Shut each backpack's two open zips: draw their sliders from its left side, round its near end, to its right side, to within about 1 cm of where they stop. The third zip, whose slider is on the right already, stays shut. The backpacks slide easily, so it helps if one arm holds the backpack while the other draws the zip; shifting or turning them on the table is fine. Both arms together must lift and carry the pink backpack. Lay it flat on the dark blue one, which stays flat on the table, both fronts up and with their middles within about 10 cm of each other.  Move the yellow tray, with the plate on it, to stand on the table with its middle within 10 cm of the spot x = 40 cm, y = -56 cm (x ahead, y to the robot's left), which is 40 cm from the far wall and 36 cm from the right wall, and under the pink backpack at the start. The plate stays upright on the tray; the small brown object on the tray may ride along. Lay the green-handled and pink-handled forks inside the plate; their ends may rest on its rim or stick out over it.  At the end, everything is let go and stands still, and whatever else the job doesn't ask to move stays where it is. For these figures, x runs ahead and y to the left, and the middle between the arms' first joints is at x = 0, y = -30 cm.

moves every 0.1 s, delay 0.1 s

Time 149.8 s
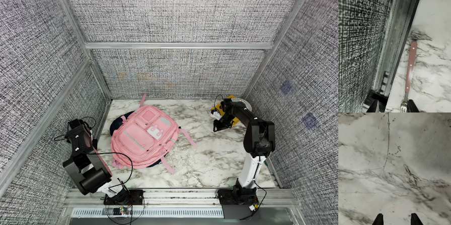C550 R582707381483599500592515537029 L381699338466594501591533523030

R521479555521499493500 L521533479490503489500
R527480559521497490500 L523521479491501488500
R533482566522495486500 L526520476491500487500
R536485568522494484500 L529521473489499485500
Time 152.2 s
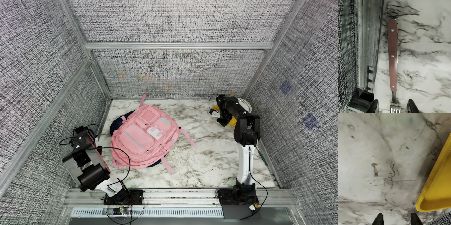C550 R603714401532595504568475569029 L386708333475596493595526518030

R495487540522507506500
R496490532518505504500
R498490527515503503500
R500490522512502501500
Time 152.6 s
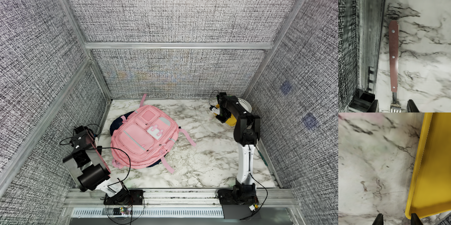C550 R601713407528595512572470563029 L386708333474596494595526519030

R500491517509501501500
R501491513507500500500
R501492509505500500500
R502493506504500499500
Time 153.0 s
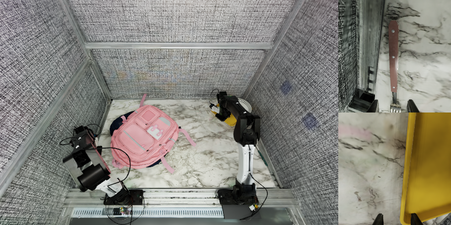C550 R601712410528594517573467560029 L386708333474596494595526519030

R501494503
R501496500
hold
R501502498
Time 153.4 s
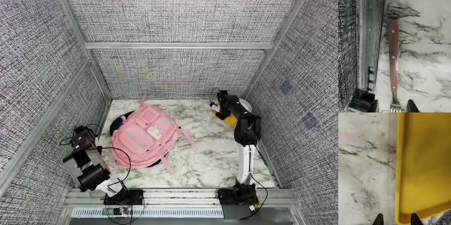C550 R601710411528594521573465559029 L386708333474596494595526519030

R501503497
R501503497
R501503497
R501503497
R500503497
R501503497
R501503498
R501502499
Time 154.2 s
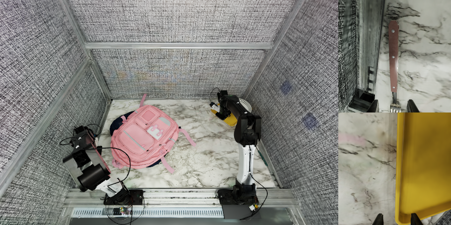C550 R601711411528594520573466559029 L386708333474596494595526519030

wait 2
R504510501 L497509500
R507517503499500500500 L495517499
R509523503 L494522499499499499500
R509523506 L493523499
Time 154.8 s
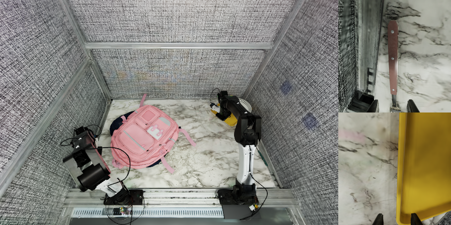C550 R603712411528594520573466558029 L385712332475597493595526519030

R505524505 L494517502
R503526504 L495514501
R501527503497499500500 L495512501
R501527503497499500500 L495513500
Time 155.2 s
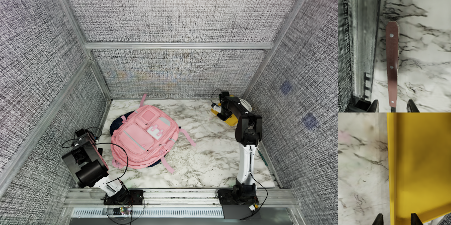C550 R605714412528594521573465558029 L384715332474596493595526519030

R502527503497499501500 L496513500
R502523503 L496511500
R502522503 L497510500
R501523502 L496511499
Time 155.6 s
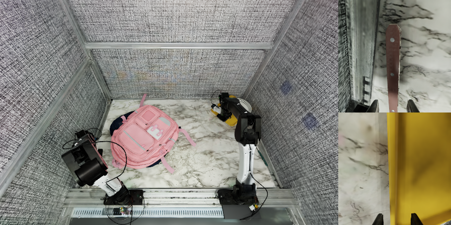C550 R606717412529594520574465558029 L383717332474596493594527519030

R499523501497499501500 L498510499
R498522500497499501500 L498508498
R498520500497499501500 L499506499
R498518500497499501500 L499505499
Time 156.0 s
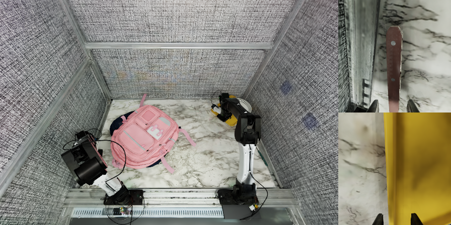C550 R606718413529594520574465558029 L383718332474596494594527519030

R498518500497499501500 L500505498
R498518500497499501500 L500505498
R498515500 L500504498
R498508501 L500503499
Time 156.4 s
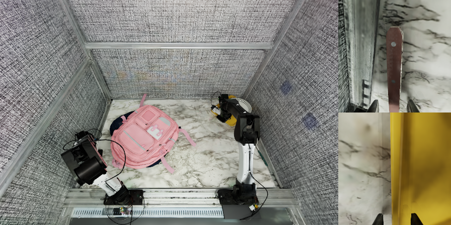C550 R606722412529594518573467559029 L383719332475596493595526519030

R498501502
R499501502
R499501502
R499501502
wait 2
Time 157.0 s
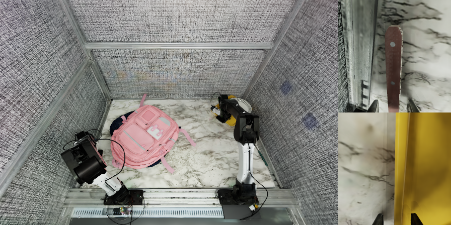C550 R606722413528594518573466559029 L383720332475596493595526519030

hold
hold
hold
R500501499500500500472 L500500500500500500470
R500501499500500500472 L500500500500500500470
